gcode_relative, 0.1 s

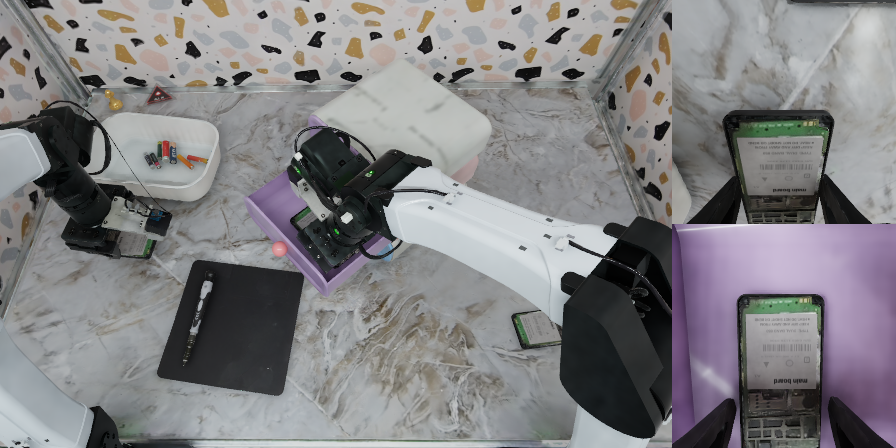R 322 15 100, 26 23 -94, 68 -74 1, 66. L 340 378 54, 0 0 -100, -100 10 0, 57. Camera 7 -5 697, 50 3 -87, 3 -100 -2

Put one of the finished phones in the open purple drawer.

T1 G91 G1 X-2.2 Y-2.8 Z4.9 A-0.6 B0.7 C-0.1 S71.6
T2 G91 G1 X-5.1 Y-2.0 Z3.6 A0.0 B-0.2 C0.0 S15.7
